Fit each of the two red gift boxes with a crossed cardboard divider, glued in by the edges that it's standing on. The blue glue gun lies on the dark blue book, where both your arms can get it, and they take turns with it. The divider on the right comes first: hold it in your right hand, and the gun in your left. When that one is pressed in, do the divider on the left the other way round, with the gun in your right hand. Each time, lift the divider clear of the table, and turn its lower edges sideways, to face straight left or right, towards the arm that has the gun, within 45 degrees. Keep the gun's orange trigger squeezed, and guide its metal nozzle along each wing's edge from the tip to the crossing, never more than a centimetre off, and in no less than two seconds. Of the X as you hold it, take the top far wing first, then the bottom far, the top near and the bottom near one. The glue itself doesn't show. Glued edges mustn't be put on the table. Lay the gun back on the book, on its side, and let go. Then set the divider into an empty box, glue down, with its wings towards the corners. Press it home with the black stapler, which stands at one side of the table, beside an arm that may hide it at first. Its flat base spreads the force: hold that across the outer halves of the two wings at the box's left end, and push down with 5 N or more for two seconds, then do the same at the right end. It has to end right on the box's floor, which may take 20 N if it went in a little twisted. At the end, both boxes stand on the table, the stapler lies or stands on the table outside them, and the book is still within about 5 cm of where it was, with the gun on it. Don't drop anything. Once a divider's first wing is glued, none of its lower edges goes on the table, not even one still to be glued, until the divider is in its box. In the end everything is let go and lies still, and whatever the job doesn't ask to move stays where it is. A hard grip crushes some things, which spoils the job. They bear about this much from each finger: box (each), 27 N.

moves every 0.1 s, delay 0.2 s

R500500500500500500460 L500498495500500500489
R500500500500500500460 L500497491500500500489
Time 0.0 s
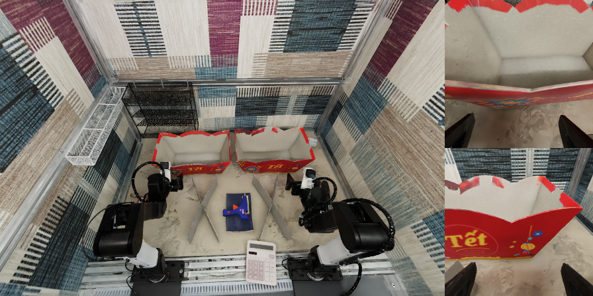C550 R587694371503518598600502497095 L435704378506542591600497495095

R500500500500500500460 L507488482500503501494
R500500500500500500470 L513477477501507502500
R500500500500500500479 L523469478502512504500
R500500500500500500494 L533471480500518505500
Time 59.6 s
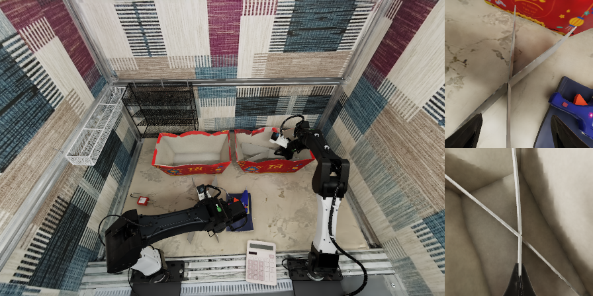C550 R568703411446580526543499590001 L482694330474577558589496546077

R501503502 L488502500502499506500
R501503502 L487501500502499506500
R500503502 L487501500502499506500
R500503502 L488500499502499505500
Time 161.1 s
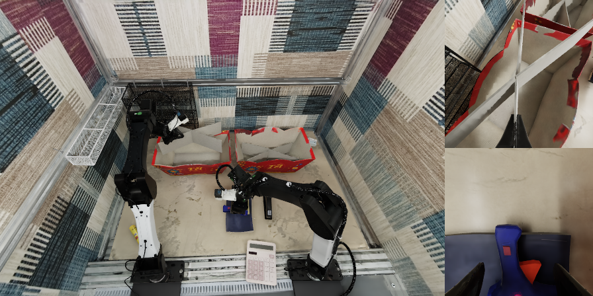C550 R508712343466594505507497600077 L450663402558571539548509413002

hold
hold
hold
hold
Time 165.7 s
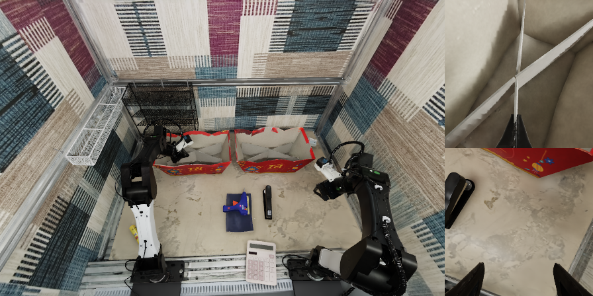C550 R601678347488591540590493543077 L450704405559573535548503412002

R495500499499499505500 L504511495
R495500499499499504500 L504510495
R494500499499499504500 L504510495
R494500500499499504500 L504510495
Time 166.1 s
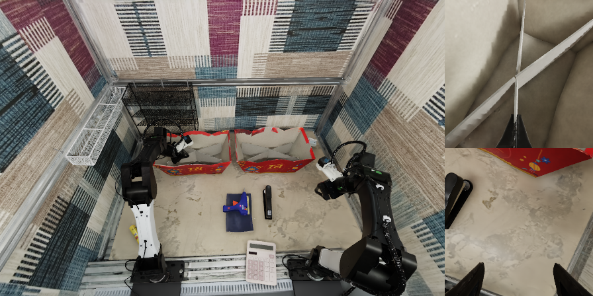C550 R602677347488591540591493542077 L450705405559573535548503412002

R494500500500499504500 L503508495
R496500500500499503500 L502505497
R497500499 L502504497
L502504497
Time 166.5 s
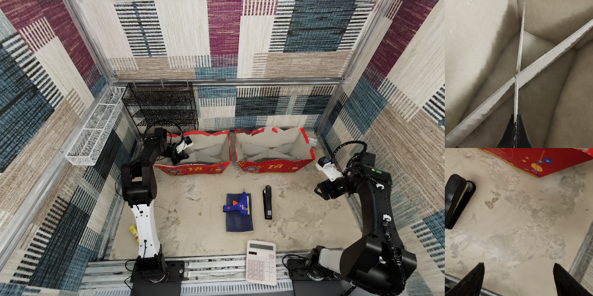C550 R601677347486591540590496542077 L450706405559573534548502412002

L501504497
L501503497
L501503497
L501503497
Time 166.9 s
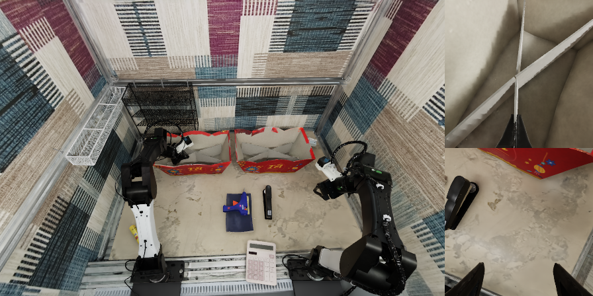C550 R600677346484590540590497543077 L450706405559573534548502412002

L501503497
L501503497
L501503497
L501503497
L501502499498500500529
L501501500498500500529
L500500501499500500520
L499498501
L496487500
L493479499
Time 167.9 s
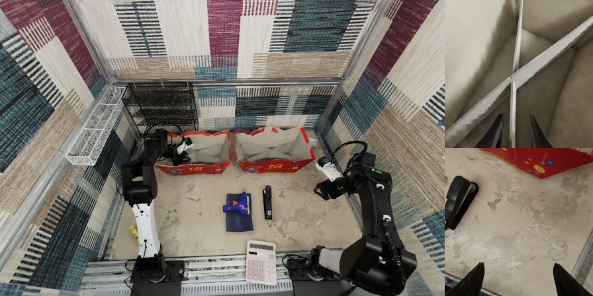C550 R600677346484590540590497543077 L451708404559574533548501412029

L493479499
L495479501
L495479504
L495479504
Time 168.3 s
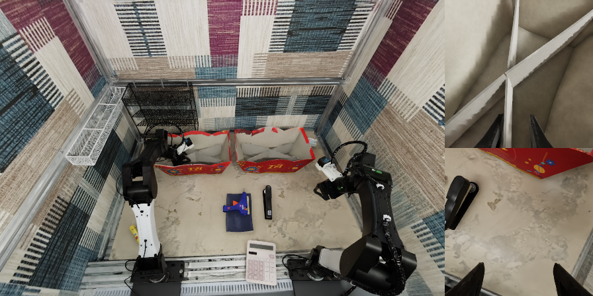C550 R600677346484590540590497543077 L451708403559574531547499412029

L495479504
L495479504
L495481504
L496485503
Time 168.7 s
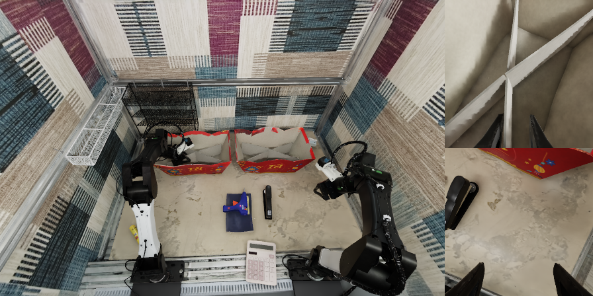C550 R600677346484590540590497543077 L451707403559574531547499412029

L498489501
L500490501
L501491501
L501494501
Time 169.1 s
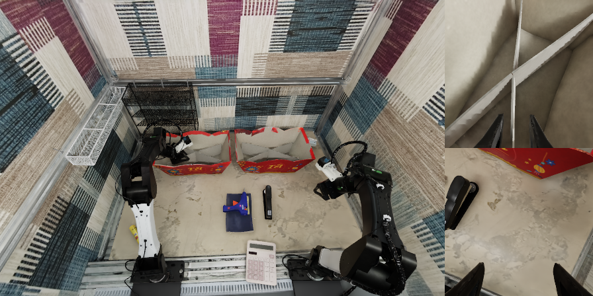C550 R600677346484590540590497543077 L449705404559574532548499412029

L501498501
hold
hold
hold
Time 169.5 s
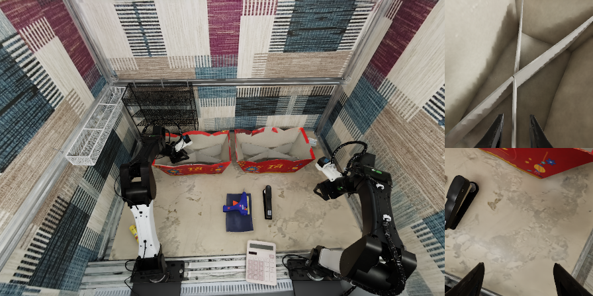C550 R600677346484590540590497543077 L449703404559574533548501412029

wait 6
L500496500
L499491499
L496479498
L494469495
L492460492498500500500
L490456487497499501500
L507463484494497502500
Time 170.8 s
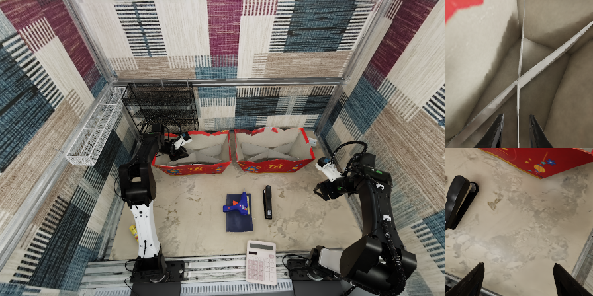C550 R600677346484590540590497543077 L449698405559573534548502412029

L524474481490495503500
L537483481487493505500
L530492486489493505500
L528495488489491506500
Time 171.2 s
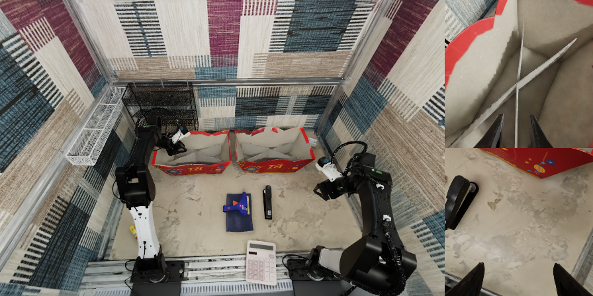C550 R600677346484590540590497543077 L449687404558574535549502413029

L525494489490488507500
L527491489490486508500
L522490491493488507500
L525488490494488507500
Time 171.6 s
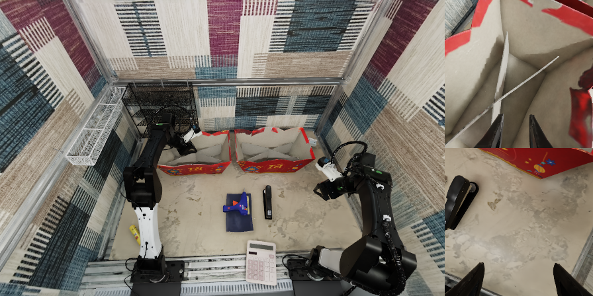C550 R600677346484590540590497543077 L463685400554579529553495415029

L525489490494486507500
L528489491494484508500
L520491493496486507500
L522491490496486507500
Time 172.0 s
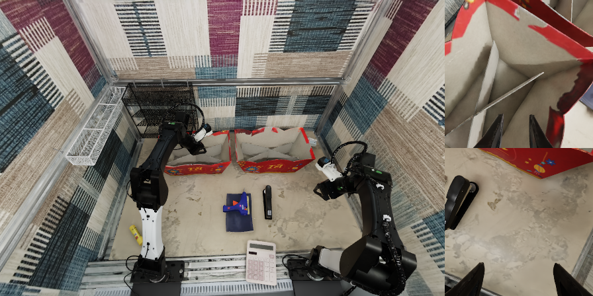C550 R600677346484590540590497543077 L475682397549583528559492420029

L522492489496484507500
L526490489497483507500
L519490492498485506500
L521490489499485506500
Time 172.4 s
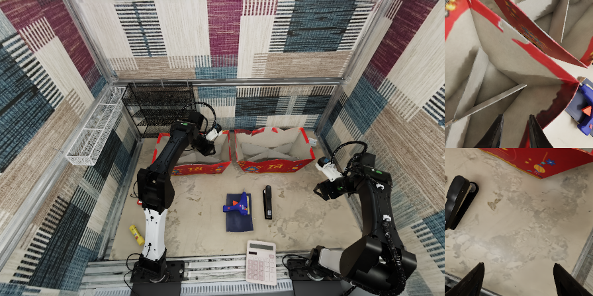C550 R600677346484590540590497543077 L486680393543586528566491425029

L521492488499484506500
L524492486499482507500
L517491490500485506500
L519492488501485505500
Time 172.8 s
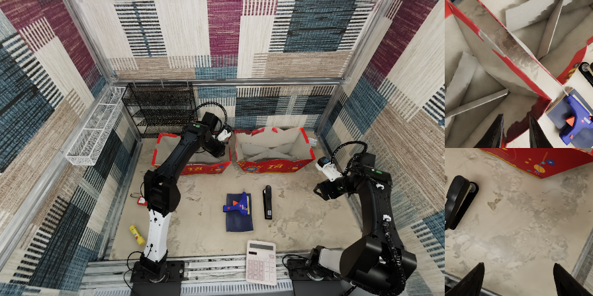C550 R600677346484590540590497543077 L497678389538588530573492432029

L519499486500483506500
L521502484500481506500
L515501487501484505500
L518503486501484505500
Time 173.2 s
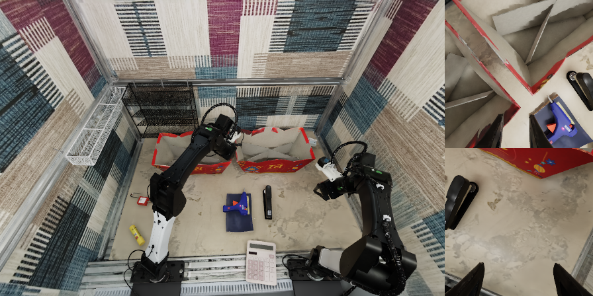C550 R600677346484590540590497543077 L507676383533589533579493439030

L517505487502483505500
L520507485503481505500
L514507489503484505500
L516512488503484505500
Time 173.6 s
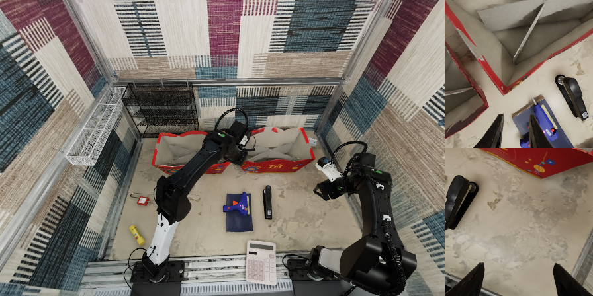C550 R600677346484590540590497543077 L517676376529589535585494447030

L516517488503483505500
L519522487503481506500
L514522492503484506500
L516529490503485506500
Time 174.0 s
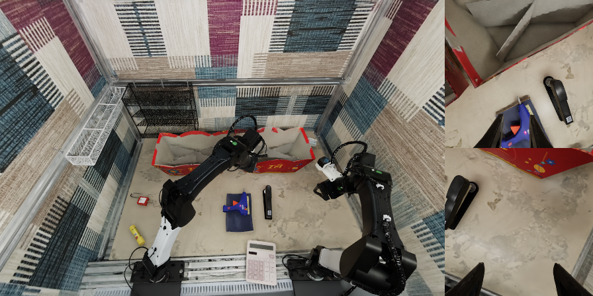C550 R600677346484590540590497543077 L525676369525589538589494455030

L516532491504484506500
L519535488505482506500
L513533493504484507500
L515535490505485507500
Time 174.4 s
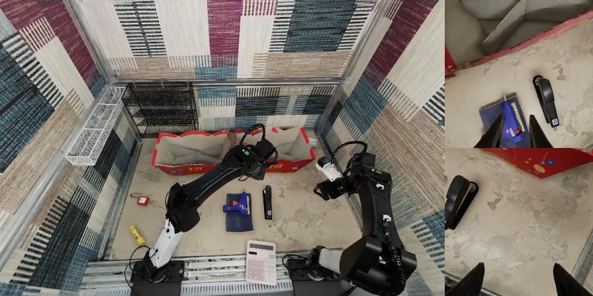C550 R600677346484590540590497543077 L533678362521589541593495464030

L514535489506484506500
L517533487507482505500
L512528492507485505500
L513531489508485505500
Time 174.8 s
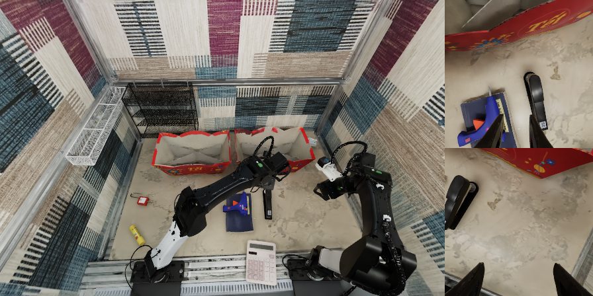C550 R600677346484590540590497543077 L541685354516588544596496473030

L513528489509485504500
L513526490510485503500
L511524492510486503500
L508525497510488503500
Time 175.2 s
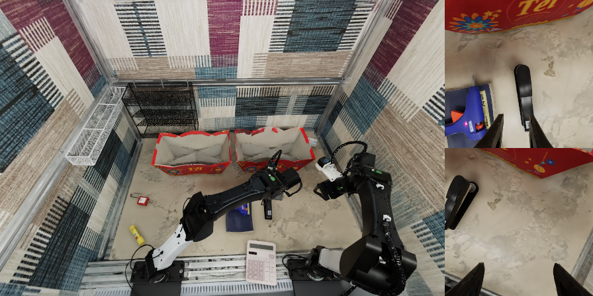C550 R600677346484590540590497543077 L547691347511587547598497481030

L503524504509489503500
L501524508509491503500
L498525509508492504500
L496527508507493506500
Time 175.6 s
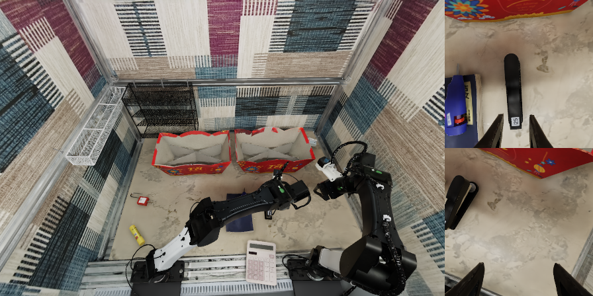C550 R600677346484590540590497543077 L553695342510586551599496487030

L494528507507494507500
L493529507506495508500
L493528507506496508500
L493528508506496508500
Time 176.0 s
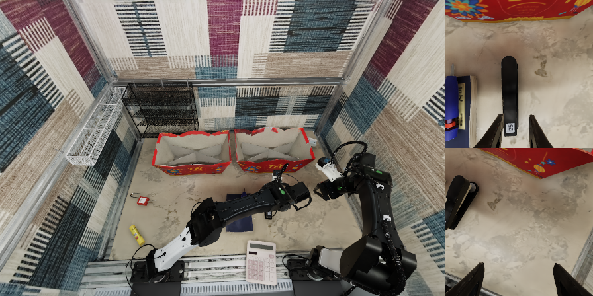C550 R600677346484590540590497543077 L554698343510584553599494491030

L491527509506496508500
L490525508505496508500
L490523507505496508500
L490520507505496508500
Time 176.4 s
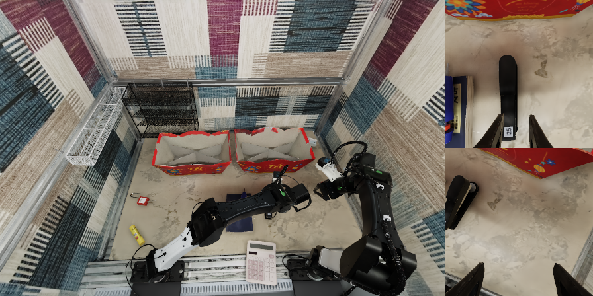C550 R600677346484590540590497543077 L555700343510584553599493491030

L490520507505496508500
L489520507505496508500
L490518506505497508500
L492511505504498506500
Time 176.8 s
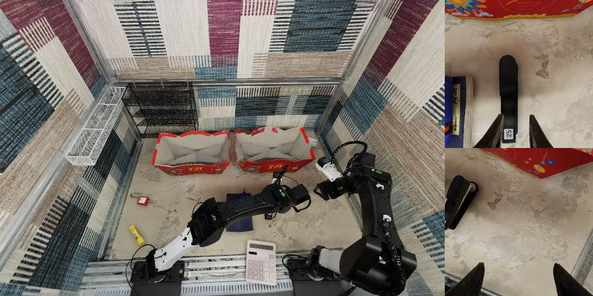C550 R600677346484590540590497543077 L554702343509584554600495492030

L496502504503499503500
L498496502
L499496500
L500497499
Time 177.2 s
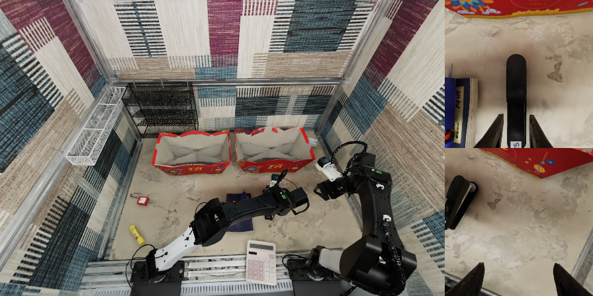C550 R600677346484590540590497543077 L552706345503583556600501494030

L500497499
L500497499
L500497499
L500498499
L500498499
L500498499
L501498499
L501498500
L501498500
L502497500
